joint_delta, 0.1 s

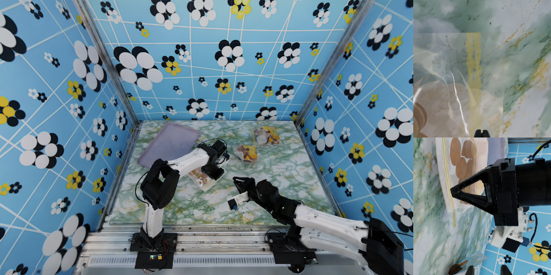R joints 53 55 21 12 13 -87, 224 -66 151, 71 59 -38, 28 26 93, 22. L joints -40 112 85 -54 10 3, 286 24 63, 0 -22 -98, -70 -70 16, 2. Camera -117 67 886, 63 0 -77, 0 -100 -1

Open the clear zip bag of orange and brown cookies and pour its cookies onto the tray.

R493547508551496494499 L540468585408588568498
